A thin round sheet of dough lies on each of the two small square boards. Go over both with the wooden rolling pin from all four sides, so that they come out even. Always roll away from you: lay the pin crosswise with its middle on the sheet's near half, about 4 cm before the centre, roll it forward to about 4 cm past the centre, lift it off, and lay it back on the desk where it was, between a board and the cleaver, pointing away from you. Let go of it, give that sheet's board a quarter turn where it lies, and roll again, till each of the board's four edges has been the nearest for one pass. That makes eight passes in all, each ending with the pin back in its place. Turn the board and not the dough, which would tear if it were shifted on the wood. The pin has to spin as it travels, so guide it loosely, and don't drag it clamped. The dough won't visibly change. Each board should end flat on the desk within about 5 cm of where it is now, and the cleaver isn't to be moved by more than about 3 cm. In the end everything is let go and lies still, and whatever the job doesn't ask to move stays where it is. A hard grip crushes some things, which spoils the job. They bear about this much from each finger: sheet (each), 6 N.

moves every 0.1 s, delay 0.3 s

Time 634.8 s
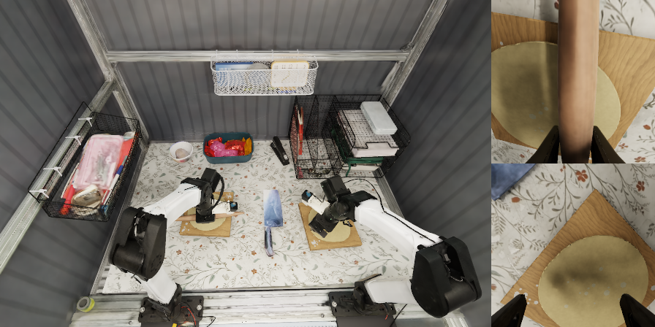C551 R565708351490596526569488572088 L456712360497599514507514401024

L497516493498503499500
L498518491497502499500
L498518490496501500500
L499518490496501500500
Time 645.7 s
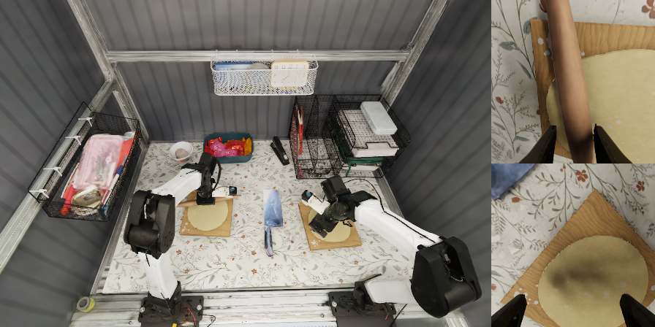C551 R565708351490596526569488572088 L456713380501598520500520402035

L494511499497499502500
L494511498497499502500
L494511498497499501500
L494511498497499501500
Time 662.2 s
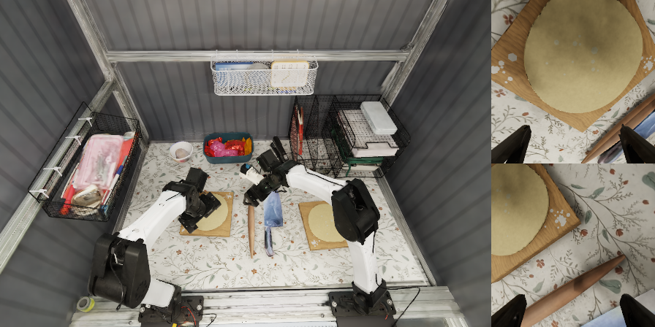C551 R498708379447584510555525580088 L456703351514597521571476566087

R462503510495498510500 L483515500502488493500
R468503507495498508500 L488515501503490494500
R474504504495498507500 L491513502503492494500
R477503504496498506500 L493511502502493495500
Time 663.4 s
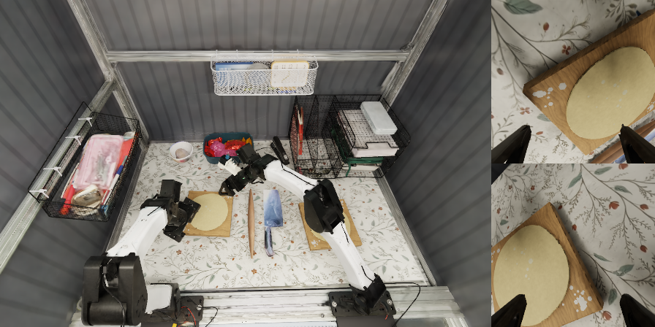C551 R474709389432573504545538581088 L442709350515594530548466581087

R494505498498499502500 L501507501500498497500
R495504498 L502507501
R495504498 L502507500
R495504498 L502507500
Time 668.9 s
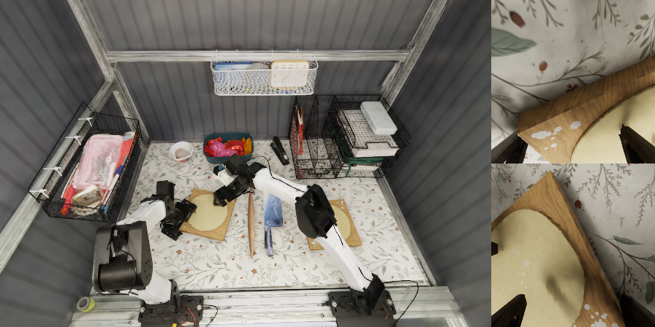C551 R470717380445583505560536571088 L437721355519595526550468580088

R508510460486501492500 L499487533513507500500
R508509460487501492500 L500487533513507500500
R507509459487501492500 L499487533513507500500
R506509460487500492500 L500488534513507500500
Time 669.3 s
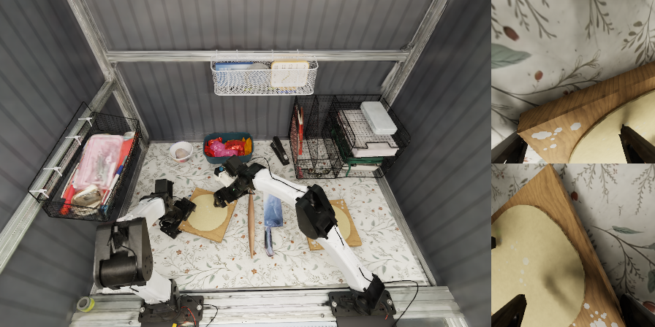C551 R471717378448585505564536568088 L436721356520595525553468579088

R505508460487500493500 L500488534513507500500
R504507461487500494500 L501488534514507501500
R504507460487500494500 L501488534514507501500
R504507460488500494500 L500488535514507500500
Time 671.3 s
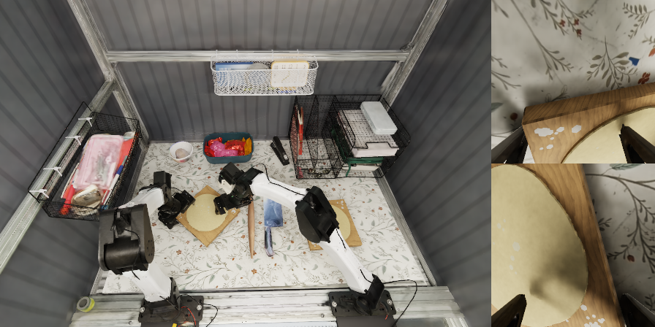C551 R475720369458591501578536551088 L432721365520595526564468570088

R507497488495497498500 L500493515507505499500
R508496490496497498500 L499493514507504500500
R509495493497497499500 L499493513506504500500
R510495496497497498500 L498494511505503501500
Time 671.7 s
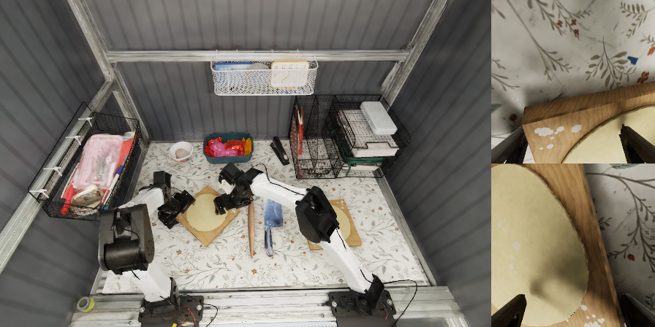C551 R475720369458591501578536551088 L432720365520594526564467569088

R511495498498498498500 L497494510505503501500
R510495498498498498500 L497494510505503501500
R508496498 L497494510505503501500
R507496497 L498494509504502500500
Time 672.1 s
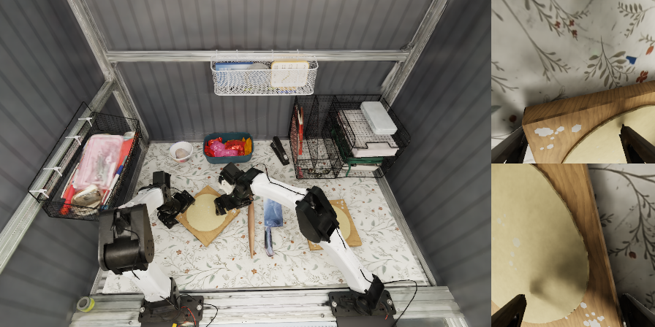C551 R475720368458591500578536552088 L432720366521594526565467568088

R507496498 L499494509504502500500
R507496498 L499494509504502500500
R506496498 L499494509504502500500
R506496499 L499494508504502500500
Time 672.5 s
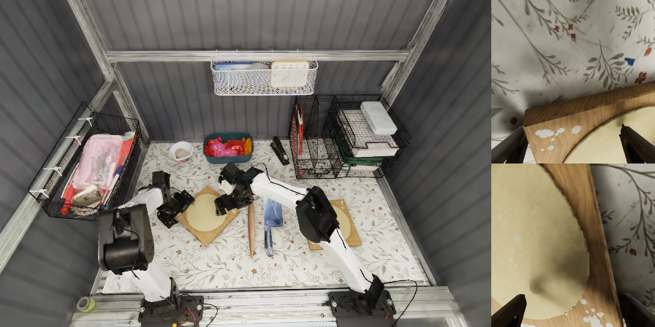C551 R476720368459591499577536552088 L432720366521594527566466567088

R504496500 L499494508503501500500
R502495501 L500495508503501500500
R501495502 L500496507
R500495503 L501498504
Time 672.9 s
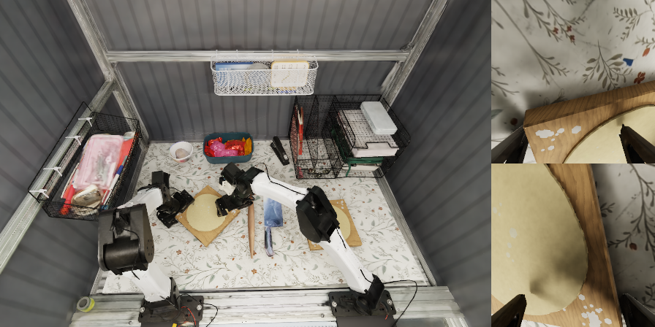C551 R477720367460592496577536552088 L432720366521594527566466567088

R500495503 L501499502
R500495502 L501499502
R500496502
R499497501
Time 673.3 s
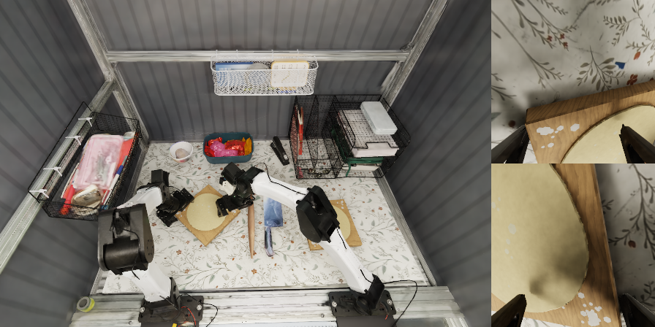C551 R477720367460592496577536552088 L431719368521593529567465566088

hold
R500502501
R500503500
R500503501
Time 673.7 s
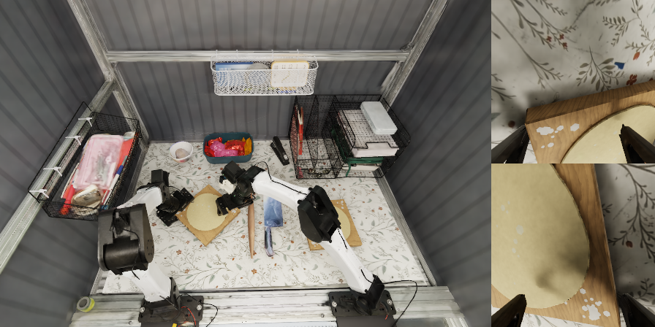C551 R477718367459591497577536553088 L431719368521593529567465566088

R500503500
R500503501
R500503501
R500502500
R500502500
R500502500
R500503500 L503501502
R500503500499499500500 L505501505
R500503500 L507501508501499500500
R500504500499498501500 L510501509
R500504500 L511503509
R500504499 L512503509500499498500
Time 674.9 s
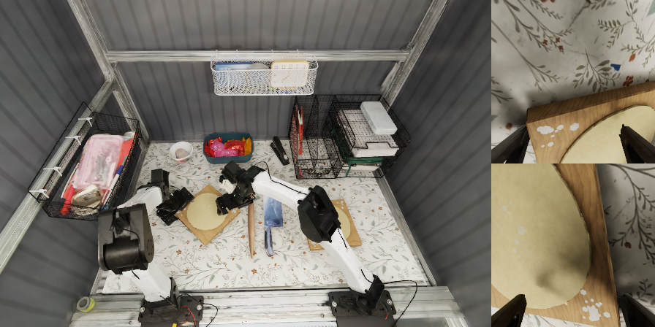C551 R477718368459591498577536553088 L432719369521593530567464565088

R499504498498498502500 L513504508
R498504497498498502500 L512504505
R496505493497499502500 L511504505500500497500
R495506489497500501500 L510504506500501497500
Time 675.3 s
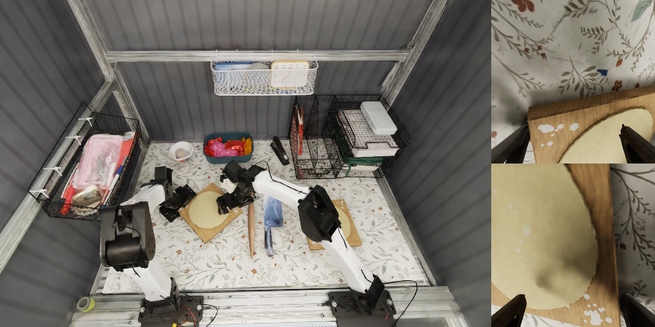C551 R478718369459591498577535553088 L433718372520593532567463564088

R496506487496501500500 L510504507501502497500
R495505483495502500500 L510504509501503498500
R493504480494503500500 L511503509502504498500
R491503477494503500500 L511503510503504498500
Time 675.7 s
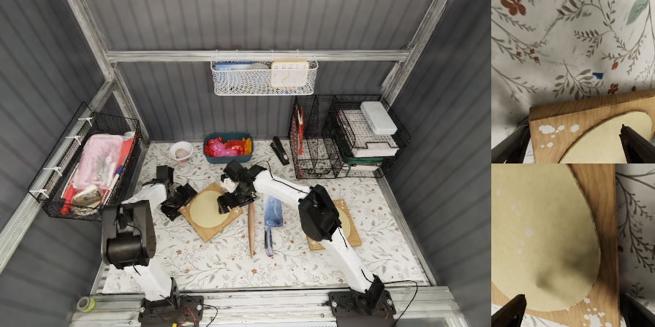C551 R478719369458591498576536553088 L434719374520592533567463564088

R490500475494503500500 L511503510503505498500
R489500473494503500500 L511502510502505498500
R489500471493502500500 L512502509502506498500
R488500470493502500500 L512502508502506498500
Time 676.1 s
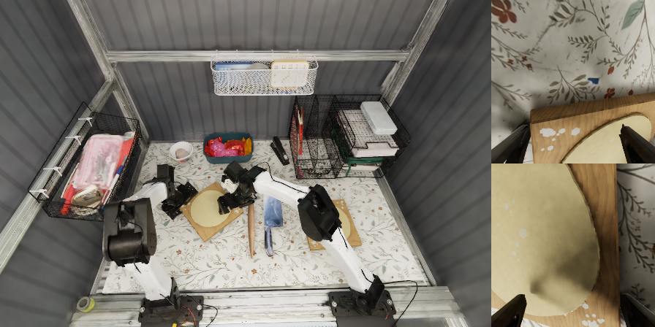C551 R478720369459591498578537550088 L434719376520592533568463563088

R488499469493502500500 L512502505501506498500
R488499468493502500500 L513502505501506498500
R487499468493502500500 L513503504500505498500
R487499468492502501500 L513503503499505498500
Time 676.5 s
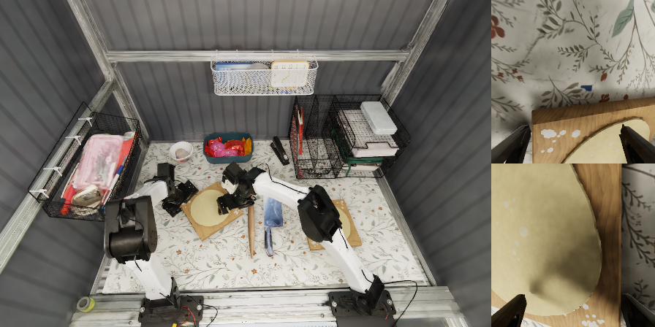C551 R478720368459591500581536547088 L434719379520592535570462561088

R487498469493502501500 L513504501499505498500
R486498469493502501500 L513504500498506498500
R486498470493502501500 L513505499498506498500
R486498470493502502500 L513505499498505498500
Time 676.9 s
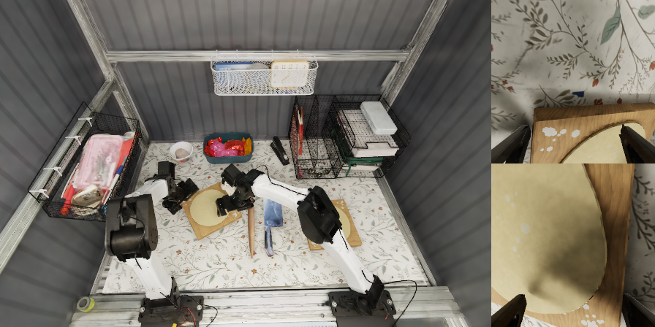C551 R477720366461592500583536543088 L434719381520591537572461558088

R486498471493503502500 L514506498497505498500
R486498472494503502500 L514506497497505498500
R485498472494503502500 L514506497497505498500
R485497472494502502500 L514506496497505498500
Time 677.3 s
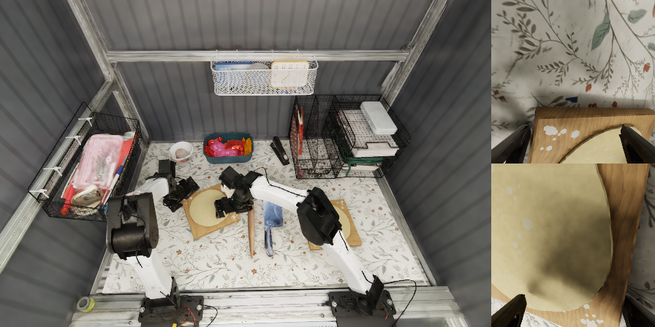C551 R476720364461592500585536539088 L434719384520590538574461555088

R485497473495502503500 L514507496497506498500
R484497473495502503500 L515507496496506498500
R484497474495502503500 L515507496496506498500
R484497475495502503500 L515508496496505498500
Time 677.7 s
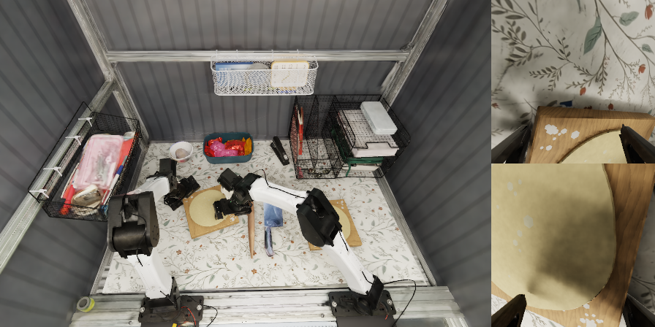C551 R475720362462592500587536534088 L435718385521590539575460553088

R484497475496502503500 L516508495496505498500
R484496475496502504500 L516508495496505498500
R483496475497502504500 L516509495496506498500
R483496476497502504500 L517509495496506498500
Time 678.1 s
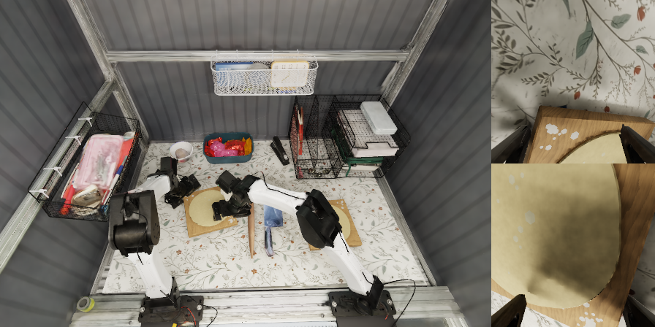C551 R474720360462593501588536531088 L435718387521590539577460550088

R482496477497502504500 L517509494496506497500
R482496478497502504500 L517509494496506497500
R482496478497502504500 L517509494496506497500
R482495478498502505500 L518509494496506498500
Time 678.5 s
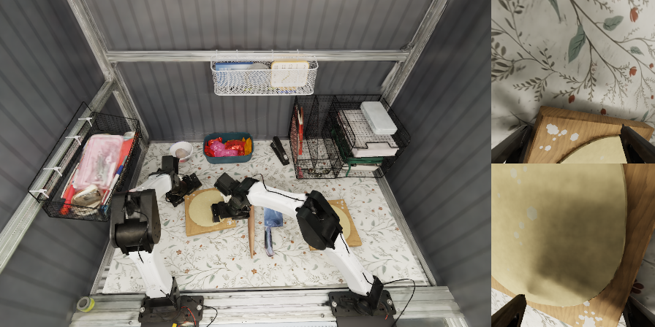C551 R473720358463593502589536527088 L436718389521589540579461547088

R482495479498502505500 L519509494496506498500
R482495480499502505500 L519510493496506498500
R481495481499503505500 L519510493495505498500
R481495482500503505500 L518510492495505497500
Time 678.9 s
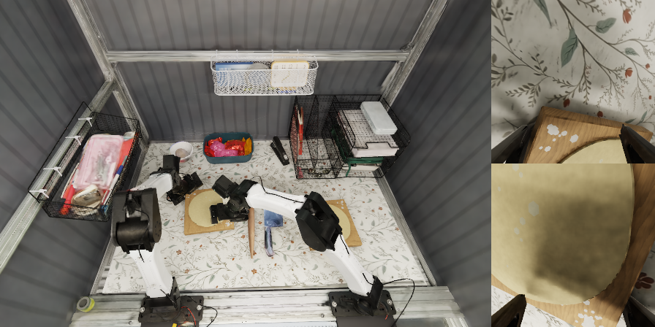C551 R472720356463593503590535524088 L437718391521589540581461544088

R480495482500503505500 L519511492495505497500
R480494483500503506500 L518511491495505497500
R486494486499501505500 L515510490494505498500
R491494489498500504500 L511509488494504498500
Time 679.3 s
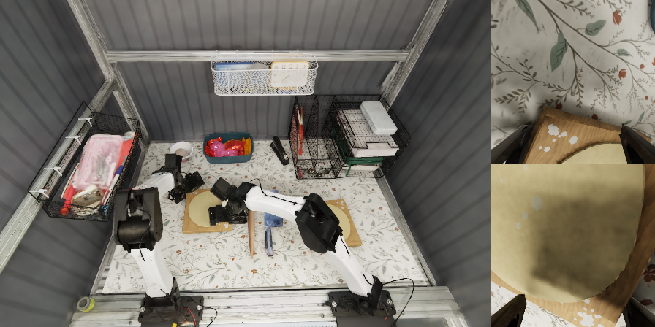C551 R471720354463593505591535520088 L438718392521588542582461541088

R495493491497499503500 L508508487493503498500
R499493492496498502500 L505507486493502499500
R503493493494498501500 L503506486493502499500
R506492494494497500500 L500505486493501500500
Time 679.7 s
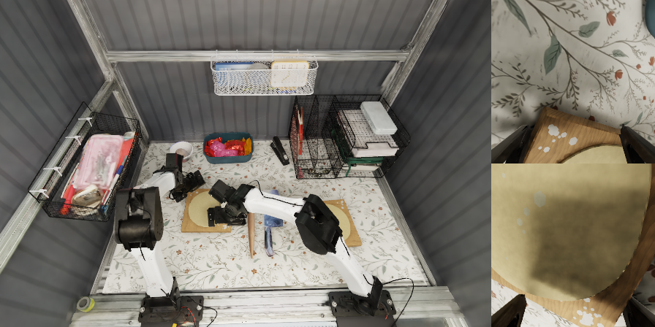C551 R470720353463593506592535518088 L439718393521588542583461540088

R508492495494498499500 L498504486493501500500
R510492498496498498500 L496504486493500500500
R511492500497499497500 L496504486493500501500
R513492504497500497500 L494503486493500501500
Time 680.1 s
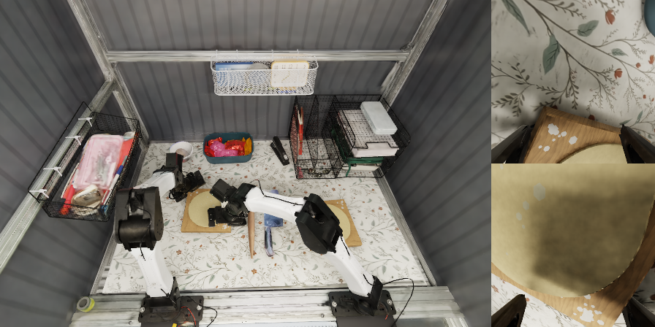C551 R470720352462592501591537519088 L439718393522588542584461539088

R513492506498500497500 L493503486493499501500
R510493505499500497500 L493504487494499501500
R508495503 L493506486494499502500
R505496502 L494506486494499502500
